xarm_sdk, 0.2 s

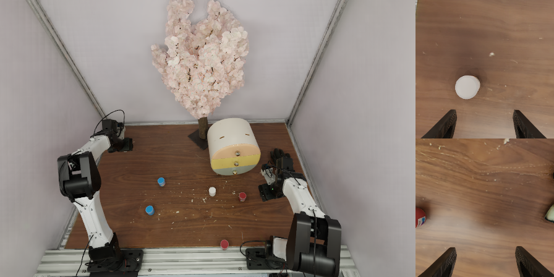R 245 -333 60, 25 6 -97, 23 -97 0, 66. L 521 390 67, 49 7 -87, 9 -100 -3, 66. Camera -121 -76 890, 64 2 -77, -1 -100 -3
right.set_servo_cartesian([245.5, -332.6, 60.1, -179.7, -14.7, 13.2])
right.set_gripper_position(600)
left.set_servo_cartesian([521.0, 390.2, 67.3, -178.2, -29.9, 4.1])
left.set_gripper_position(600)

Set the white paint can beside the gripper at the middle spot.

right.set_servo_cartesian([245.5, -332.5, 60.1, -179.7, -14.7, 13.2])
left.set_servo_cartesian([531.5, 395.3, 66.3, -180.1, -29.2, 1.6])
left.set_gripper_position(595)
